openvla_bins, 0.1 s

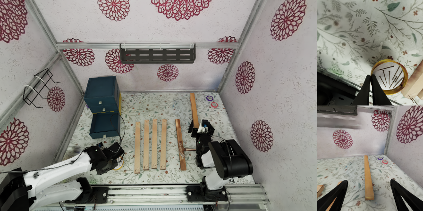R 253 107 858, 16 -71 68, 99 12 -11, 94. L -271 331 780, -13 46 88, 88 -36 31, 3. Camera 872, 0 -64 -77

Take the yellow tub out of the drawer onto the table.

128 128 128 128 128 128 255 128 130 131 128 128 128 0
